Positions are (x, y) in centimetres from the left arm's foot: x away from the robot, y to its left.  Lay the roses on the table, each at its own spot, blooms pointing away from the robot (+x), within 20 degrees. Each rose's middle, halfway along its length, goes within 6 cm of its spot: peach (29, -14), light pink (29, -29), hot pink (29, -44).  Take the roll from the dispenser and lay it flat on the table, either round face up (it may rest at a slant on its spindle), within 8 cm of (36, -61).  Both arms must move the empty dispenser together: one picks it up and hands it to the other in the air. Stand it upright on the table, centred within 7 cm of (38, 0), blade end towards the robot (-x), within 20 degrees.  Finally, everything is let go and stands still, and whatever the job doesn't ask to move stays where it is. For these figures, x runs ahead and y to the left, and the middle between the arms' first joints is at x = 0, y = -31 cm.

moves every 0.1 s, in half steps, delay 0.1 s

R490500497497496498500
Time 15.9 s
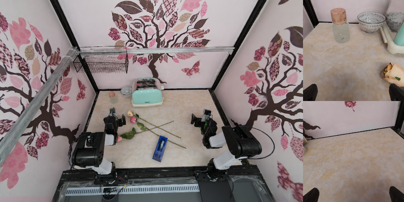C550 R591696379500526597599513496096 L433698379487538592599504513095

R481500494493492496500
R457498487485484489500
R435490482479474484500
R420490479472468480500
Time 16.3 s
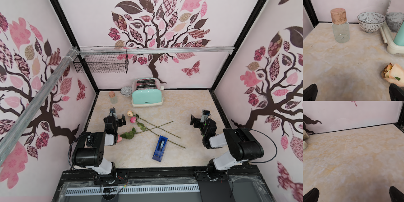C550 R586696377495532595600510502096 L433698379487538592599504513095

R417500477465466476500
R414516470459466475500
R413528463454464472500
R416532462456468473500
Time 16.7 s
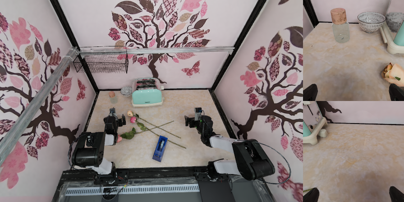C550 R571694375481545587598501520096 L433698379487538592599504513095

R417528463460470473500
R437522469469478478500
R440520471470480479500
R438524472471480477500
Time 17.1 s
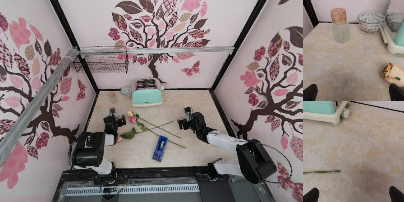C550 R558696370474561575593496536096 L433698379487538592599504513095

R438520475475480479500
R433516476475480479500
R433516476475480479500
R434514479476480482500
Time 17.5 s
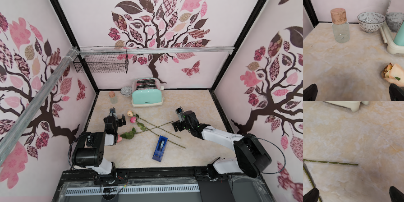C550 R546698367471573562587493548096 L433698379487538592599504513095

R433516476476480482460
R432520474476480482460
R430522474476480482460
R426522473476478482471
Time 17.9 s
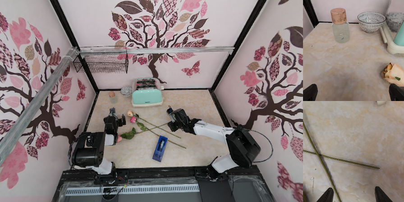C550 R533701364470581550580493559048 L433698379487538592599504513095

R426522473474478481481
R426522473474478481495
R425522470474478481500
R427524466474476481500
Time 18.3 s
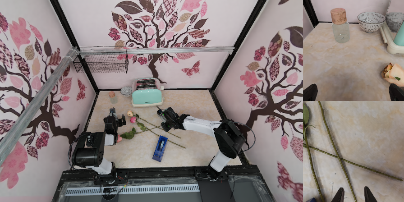C550 R520704363473588538573493568029 L433698379487538592599504513095

R434524466473478483500
R457518469478482486500
R468516471480486487500
R472514473482486488500
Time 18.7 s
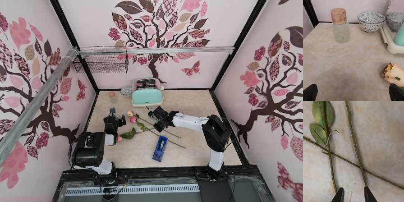C550 R511706360475593527566495575029 L433698379487538592599504513095

R466514474484486489500
R470514476485486489500
R477514476487488490500
R482510479487490490500
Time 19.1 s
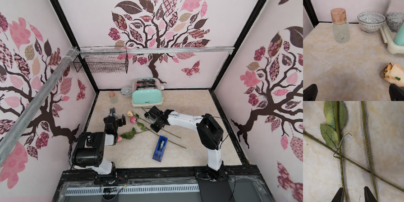C550 R505708359477595521562497579029 L433698379487538592599504513095

R486510481489492491500
R485508482490492492500
R486510481490492492500
R483510481490492494500
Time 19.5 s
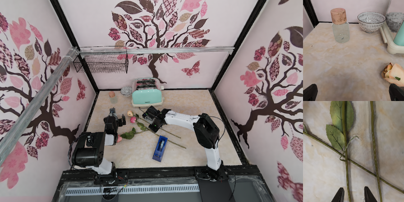C550 R503708358479596518560498580029 L433698379487538592599504513095

R488508484491492495500
R494506485493494496500
R499506486494496494500
R498504487496496495500
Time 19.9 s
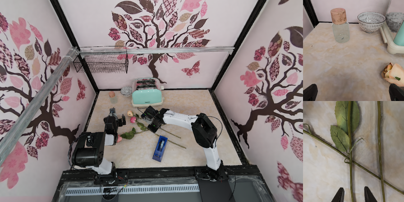C550 R502709357480597516559499581029 L433698379487538592599504513095

R497504489495496497500
R497504489495496497500
R496504491
R498504492
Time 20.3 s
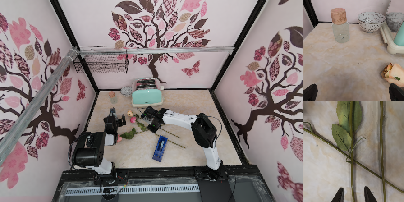C550 R502709357481597514558500582029 L433698379487538592599504513095

R500502496
hold
hold
hold
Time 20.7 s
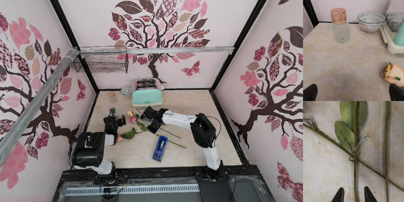C550 R502709356481597513557500582029 L433698379487538592599504513095

hold
R499510502
R501522503
R500536504
R501544503
R504546500
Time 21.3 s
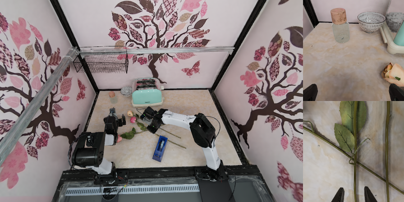C550 R501712356481597513557500582029 L433698379487538592599504513095

R505542498
R504530500
R504526500
R504528500
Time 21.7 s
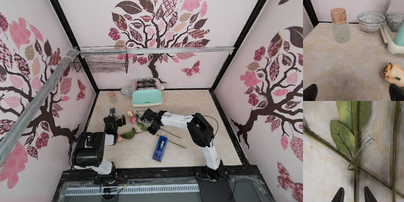C550 R501716356481597513557500582029 L433698379487538592599504513095

R505532498500502500500
R508532498
R508528498
R508522498
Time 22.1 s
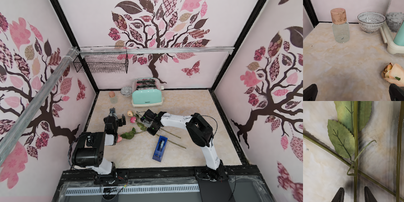C550 R501718356481597513557500582029 L433698379487538592599504513095

R507516499
R508516498
R508514498
R509514496
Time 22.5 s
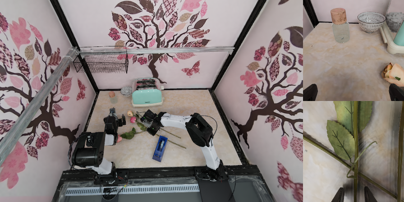C550 R500719357480597514557500582029 L433698379487538592599504513095

R508512498
R504508500
R502504501
R504504500
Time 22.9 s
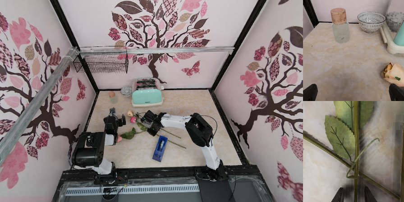C550 R501720356480597513557500582029 L433698379487538592599504513095

R504504500
R504504500
R504504497
R504504497
R504504497
R504504497
R504504497
R503504499
R503504499
R504502497
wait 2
R503500499501500498472
R504502500501500498472
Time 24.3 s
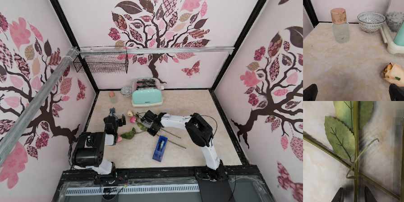C550 R500720356479597512557502582012 L433698379487538592599504513095

R506502501502502497489
R508502502
R508502502
R508502502
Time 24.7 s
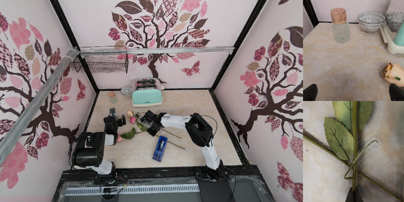C550 R500720356479597512557502582003 L433698379487538592599504513095

R508488502
R508474502
R508448502
R508424502
R503418504
R501420503
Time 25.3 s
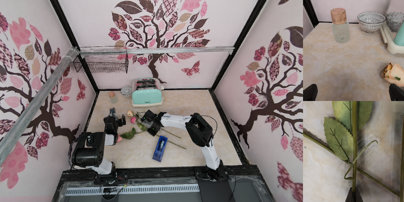C550 R502718355483598511558500582002 L433698379487538592599504513095

R495428504504498505499
R492434507505498507499
R489436508506498510499
R486438508506498510499
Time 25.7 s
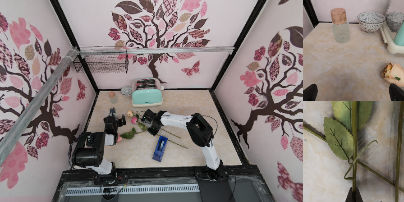C550 R503717355485598510558500582002 L433698379487538592599504513095

R484438507506498510499
R484438507506498510499
R483444509508498511499
R485456510508500511499
